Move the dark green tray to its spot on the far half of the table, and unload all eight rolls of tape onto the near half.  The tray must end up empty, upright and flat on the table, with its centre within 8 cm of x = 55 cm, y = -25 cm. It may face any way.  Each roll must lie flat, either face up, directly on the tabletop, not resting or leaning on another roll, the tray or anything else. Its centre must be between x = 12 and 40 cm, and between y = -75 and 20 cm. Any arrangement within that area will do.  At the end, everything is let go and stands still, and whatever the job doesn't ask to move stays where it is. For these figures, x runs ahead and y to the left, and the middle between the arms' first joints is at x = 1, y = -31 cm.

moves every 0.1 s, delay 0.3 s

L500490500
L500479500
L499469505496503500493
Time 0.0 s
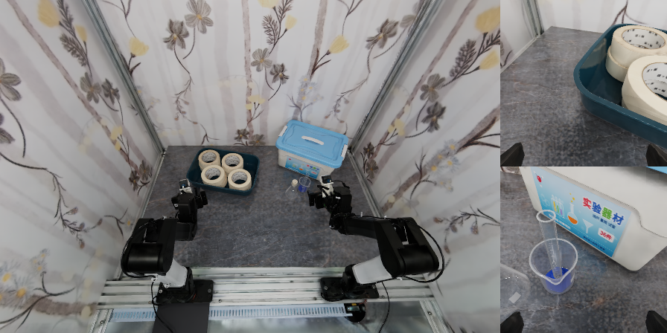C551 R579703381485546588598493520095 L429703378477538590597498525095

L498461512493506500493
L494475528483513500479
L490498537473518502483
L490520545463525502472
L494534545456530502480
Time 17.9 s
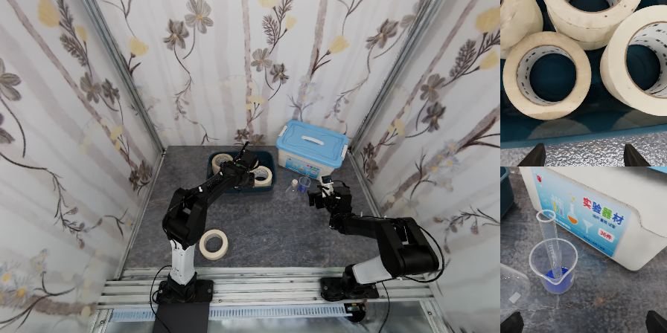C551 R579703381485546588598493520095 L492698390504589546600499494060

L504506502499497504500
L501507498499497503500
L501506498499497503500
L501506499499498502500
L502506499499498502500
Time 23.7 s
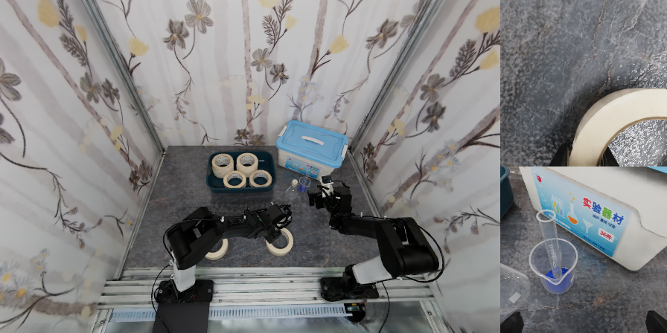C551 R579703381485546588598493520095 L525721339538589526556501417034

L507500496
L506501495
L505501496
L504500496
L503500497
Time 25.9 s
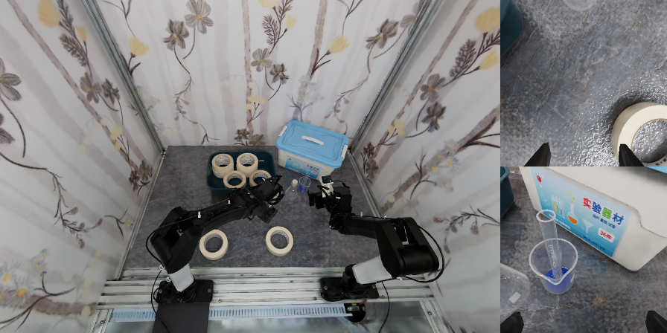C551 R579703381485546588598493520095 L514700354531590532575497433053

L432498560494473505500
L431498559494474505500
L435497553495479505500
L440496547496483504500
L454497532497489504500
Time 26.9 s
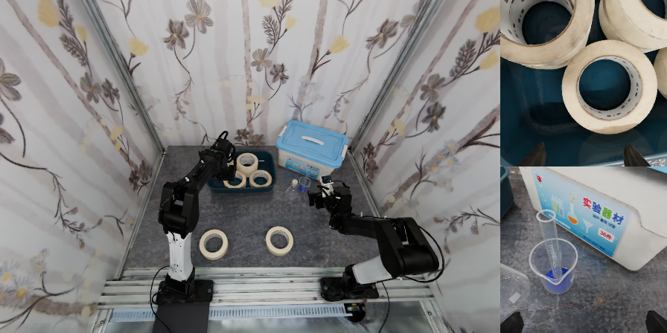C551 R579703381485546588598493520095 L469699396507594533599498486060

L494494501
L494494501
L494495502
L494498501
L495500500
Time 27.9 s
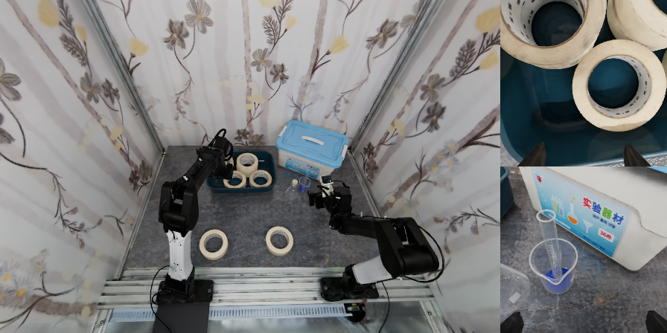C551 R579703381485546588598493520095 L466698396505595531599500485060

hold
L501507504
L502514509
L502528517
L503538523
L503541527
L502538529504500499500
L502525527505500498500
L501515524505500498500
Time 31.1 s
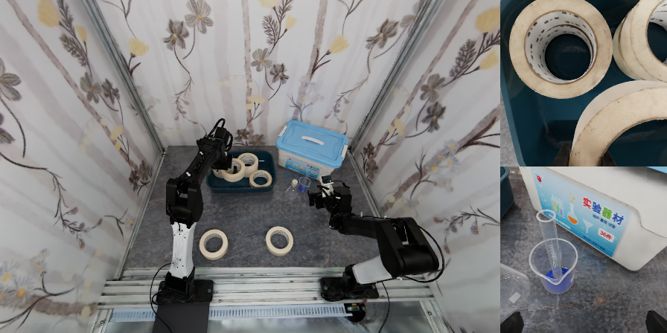C551 R579703381485546588598493520095 L464691403504594533600499492021

L452490431504483500490
L453489433506483500490
L453489432506483501490
L453491431505484501490
L453494429503485501490
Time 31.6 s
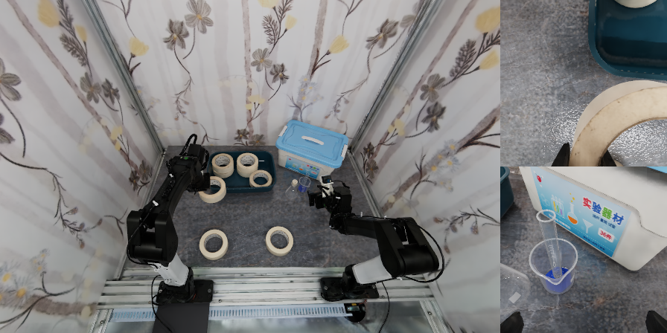C551 R579703381485546588598493520095 L443687368497596527599500512021

L455505427501487501490
L458514425500490500490
L468537435499493500490
L477554447498496499490
L489565468
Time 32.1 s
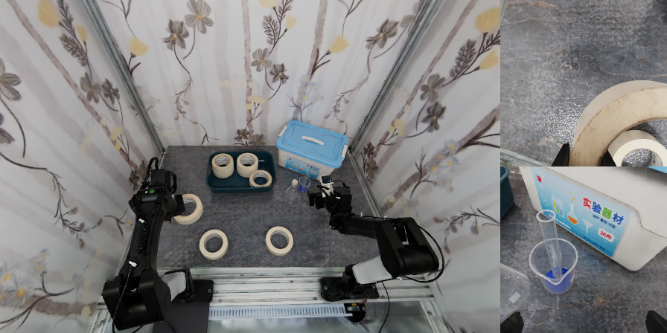C551 R579703381485546588598493520095 L422684340488594531593500537021

L493565486502504500490
L496550502506505502490
L495536510508505504490
L494521514509504504490
L495516513508502503490
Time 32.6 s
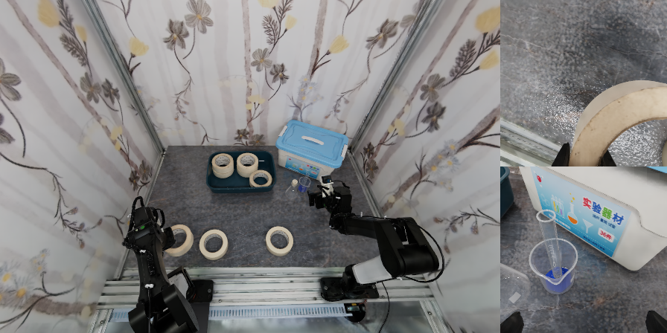C551 R579703381485546588598493520095 L414709318489597522589500546021

L497514509506502502490
L500513507505501501490
L500510505504501501525
L501507504503501500525
L501504504503501500520
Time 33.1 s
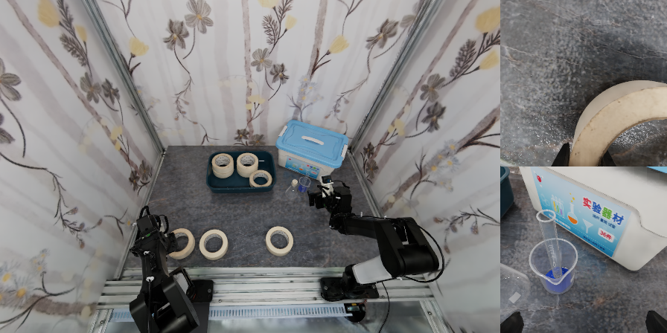C551 R579703381485546588598493520095 L413718320487595527590500543021

L502505500
L503505498
L504505497
L505505496
L504504497
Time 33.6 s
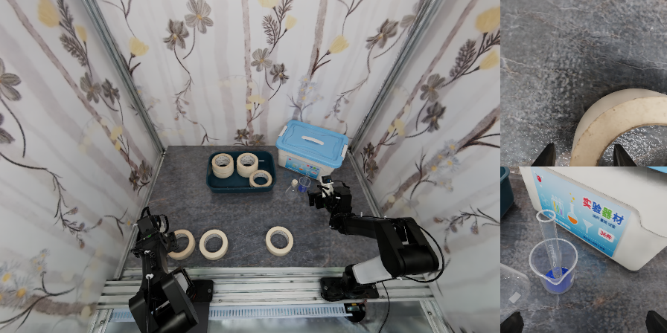C551 R579703381485546588598493520095 L412719322486594530590500543044

L503502498
hold
hold
hold
hold
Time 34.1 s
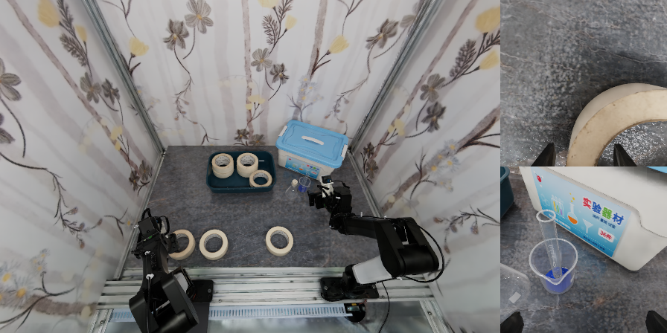C551 R579703381485546588598493520095 L413721321487595530590499543044

hold
L500490500
L500479500
L501454501500501500500
L501433504501503500500
L518434515501506500500
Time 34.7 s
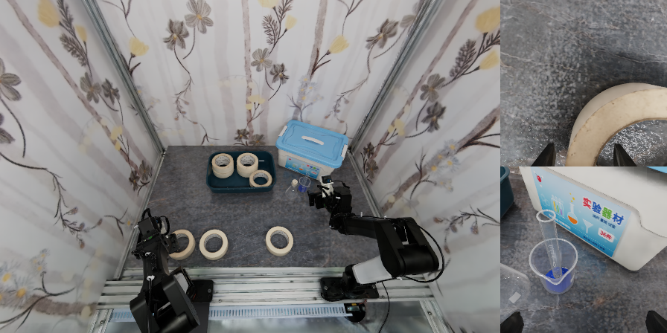C551 R579703381485546588598493520095 L413720320487595530590499543044

L537449522499508498500
L558476531496510497507
L560491538497506498507
L559498547499504500507
L555497556503502501500
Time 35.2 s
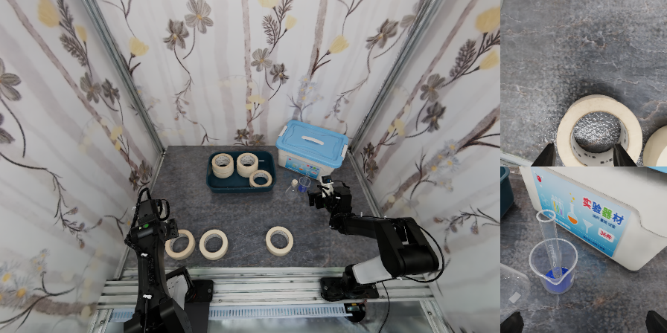C551 R579703381485546588598493520095 L420697330489592538596499530046

L555492565509502501500
L557489571512504501500
L559489572512506500506
L561490572511508500506
L562491572511508500506
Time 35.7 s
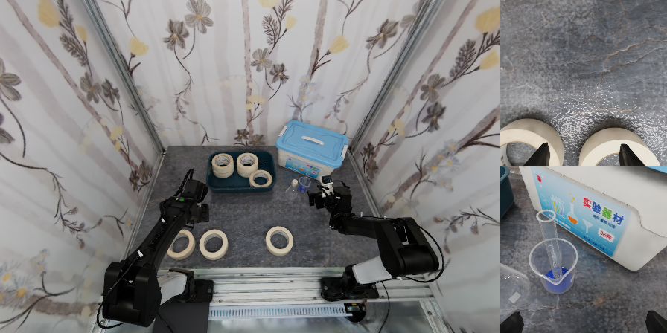C551 R579703381485546588598493520095 L447699347498594533600499509054

L564492570511509500500
L565494569509509501500
L565495567508509501500
L559495562507507501500
L553497554506506502500
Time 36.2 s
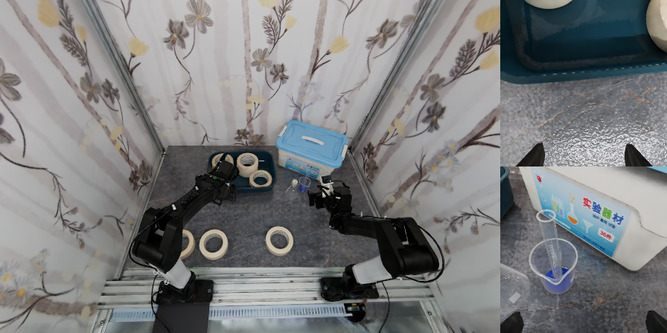C551 R579703381485546588598493520095 L474699374505591541600498492062

L537499539503503503500
L525502527501501504500
L510505513499500504500
L501506505499499504500
L497506501499499504500
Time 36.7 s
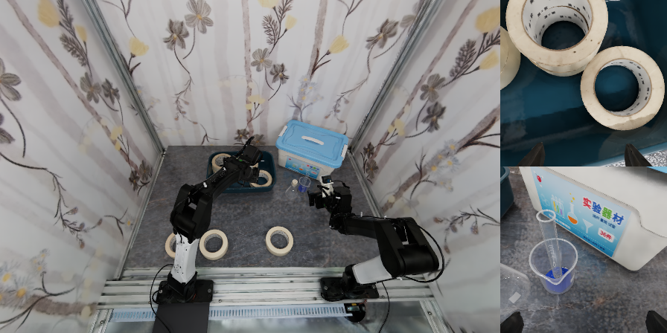C551 R579703381485546588598493520095 L497697397512587548598497481062

L498506502500499504500
L498505503500499503500
L499505503500499503500
L499504503
L500503502
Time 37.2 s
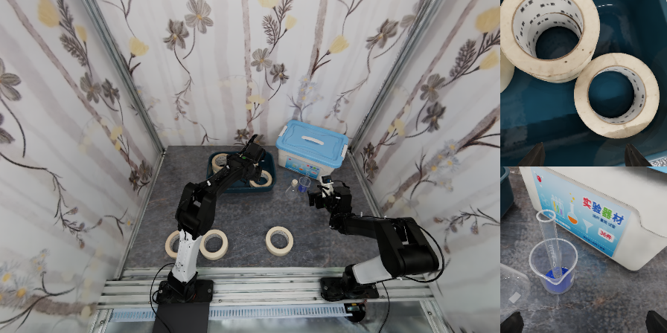C551 R579703381485546588598493520095 L499697398511588547598498481062

hold
hold
hold
hold
hold
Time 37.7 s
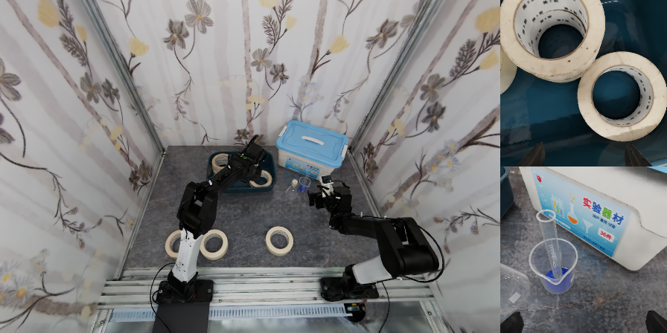C551 R579703381485546588598493520095 L498698399509588547598500482062

hold
L501508504
L502516509
L504530517
L506539523
L507541526
L507538528503500498500
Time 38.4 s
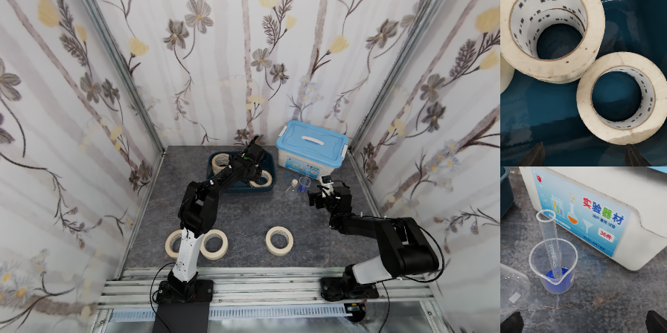C551 R579703381485546588598493520095 L499701399508588546598501481062

L505526525504499497500
L503515523504499497500
L500505516503499497500
L498502511502499498500
L497500507
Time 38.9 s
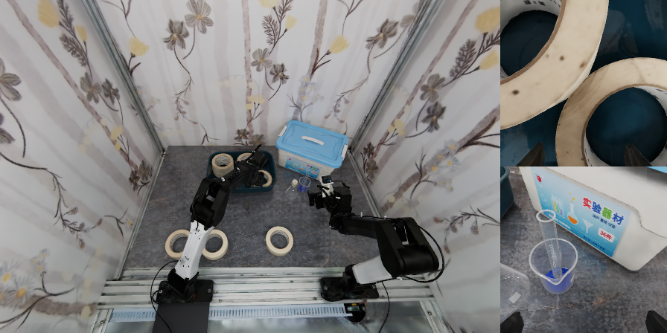C551 R579703381485546588598493520095 L502719406507589545598502480062

L496499507
L496499507
L496499506501499498460
L496500505501499499460
L498500503501500499460
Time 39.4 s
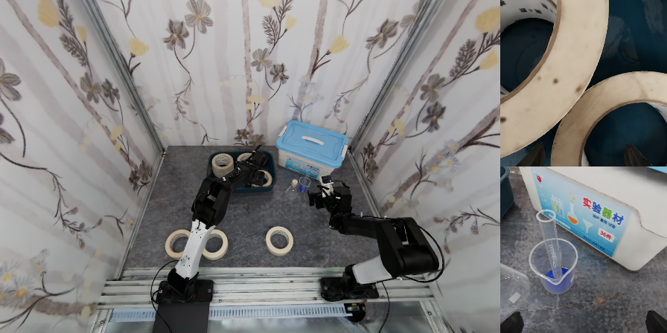C551 R579703381485546588598493520095 L503720408508588546598501481062

L502502498499501499476
L503502497499501500478
L503502497499501500478
L502502497499501500478
L501491495
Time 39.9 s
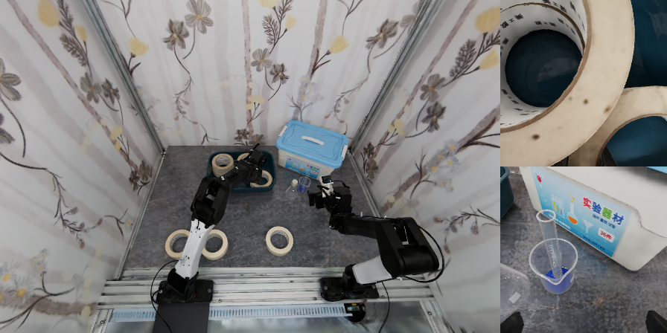C551 R579703381485546588598493520095 L501719410508587548598501482022

L499481494
L499454495499503500490
L499428496499505500490
L499406490501509499490
L496395485503510499490
L486416455501513500490
L479434433501514500490
L475456413501517499490
L480467412504518498490
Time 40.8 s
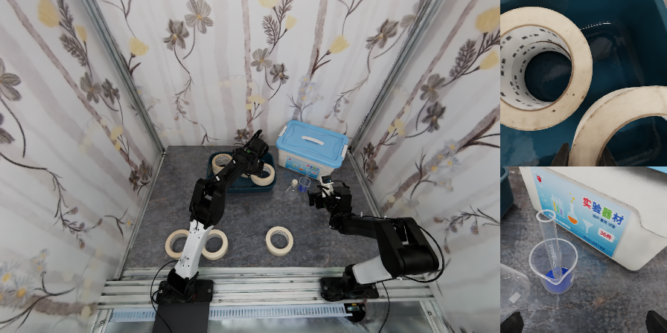C551 R579703381485546588598493520095 L503699408512589545596500473022

L486473417506520496490
L493475420508521494490
L494483422508520494490
L492493423508519494490
L493516433507516494490
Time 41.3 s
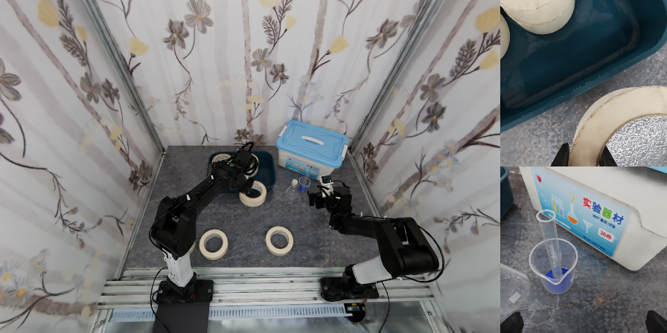C551 R579703381485546588598493520095 L491690373517592536589501454022

L494536443506514495490
L498548461506510495490
L502550475506507494490
L508536493508503492490
L512523504510501491490
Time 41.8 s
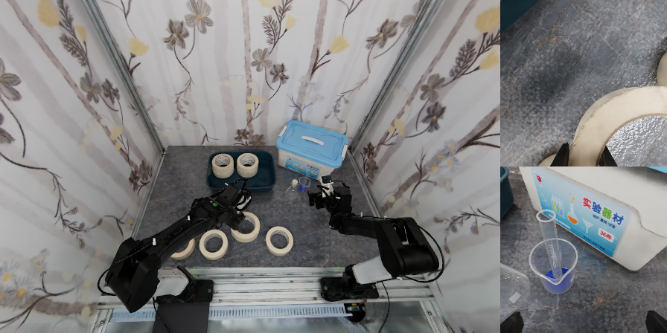C551 R579703381485546588598493520095 L485701341526591531577500436022

L516509511510500491490
L514507512509500493490
L510504511507499494490
L507504509506499495490
L506501507505499496524
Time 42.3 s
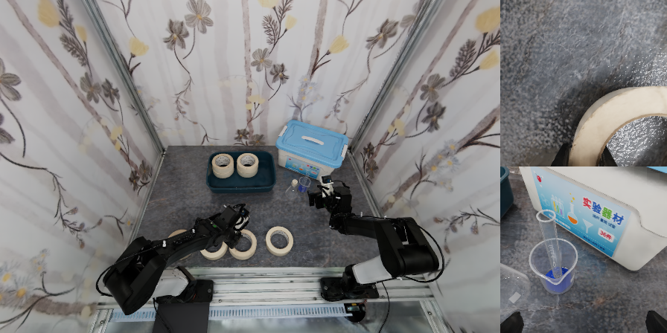C551 R579703381485546588598493520095 L484719333529591530573499432022

L503502505504499497523
L501501502503499498520
hold
hold
hold
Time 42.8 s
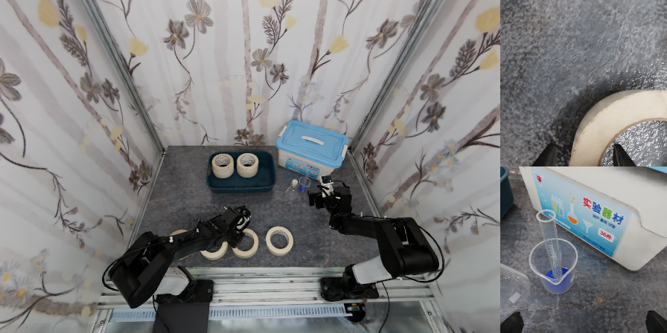C551 R579703381485546588598493520095 L486721336533588533573499432044

hold
hold
L499498501
L500496502
L501497501
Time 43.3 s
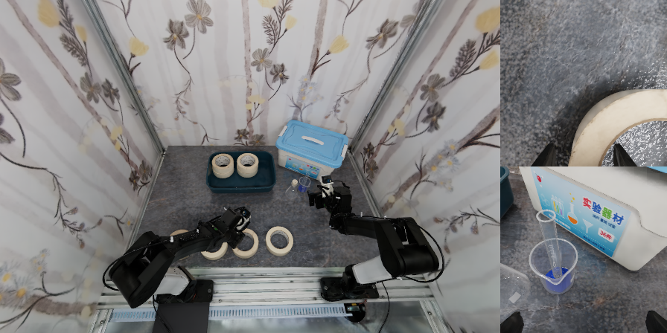C551 R579703381485546588598493520095 L486722335533588534573499432044

L501498501
hold
hold
hold
L500489500
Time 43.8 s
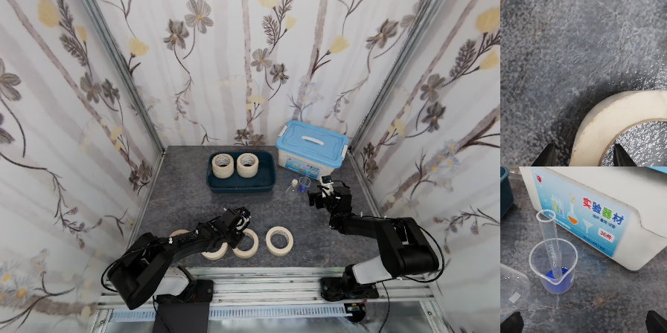C551 R579703381485546588598493520095 L486721336533587535573500432044

L500478500
L500454501500498500500
L502435504500497499500
L505437521500495500505
L504451535499493501505
L505480555497491503506
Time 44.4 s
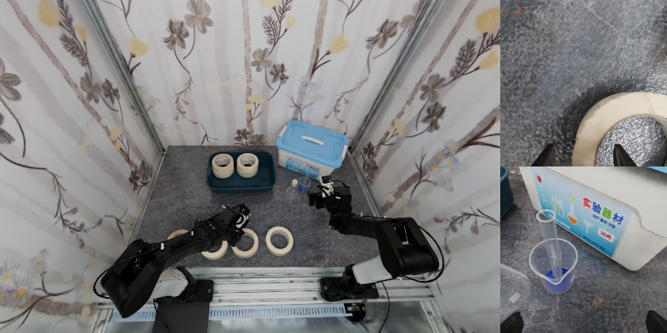C551 R579703381485546588598493520095 L487712337534586538574500433044

L506498570497488503500
L512505580499488501506
L517502586503488498505
L520496592507487496507
L520494596508486495505
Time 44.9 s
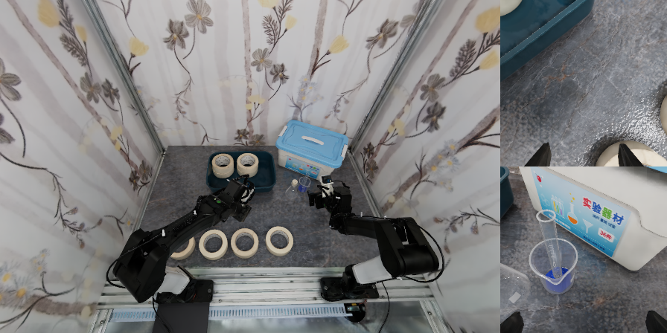C551 R579703381485546588598493520095 L492697357531585542581500441053

L519495596508486496500
L517498595507487496500
L513500586505489497500
L510503577502490498500
L503507556499493500500
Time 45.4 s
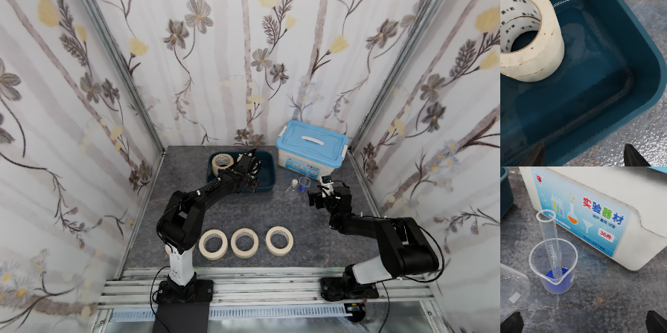C551 R579703381485546588598493520095 L501697392527581552589500454060

L500510539497496501500
L494514517496497503500
L492514507495498503500
L491514502496499503500
L493512503497499502500
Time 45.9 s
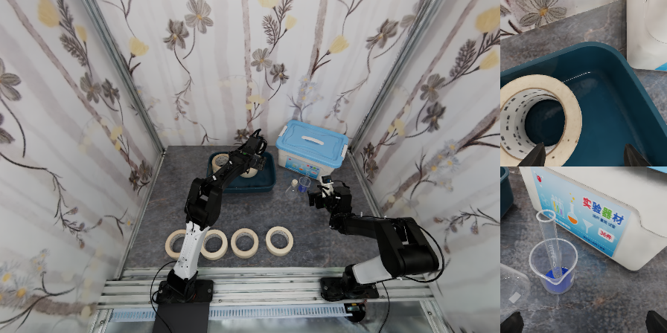C551 R579703381485546588598493520095 L507695419526575560592499462060

L494511505
L494511505
L494510504
L495507503
L497502501
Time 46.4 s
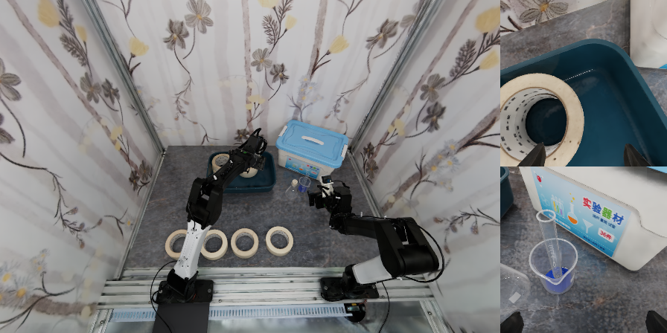C551 R579703381485546588598493520095 L507697419524577559593500462060

hold
L502498500
L502498500
L502498500
L502499500
